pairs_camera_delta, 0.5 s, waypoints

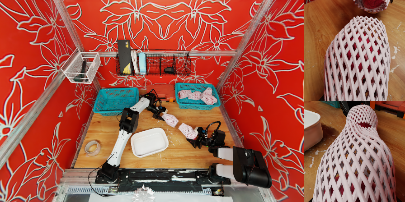R 276 246 869, -73 -20 65, 62 -58 52, 74. L 106 129 974, 81 57 15, -47 77 -43, 53. Camera 875, -1 -64 -77

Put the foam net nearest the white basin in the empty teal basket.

R: position x=+0 y=-1 z=-2 rotation rx=+0.9 ry=-0.1 rz=+0.2 grip=-11 | L: position x=-2 y=+5 z=+6 rotation rx=-0.9 ry=-0.1 rz=-0.2 grip=-11
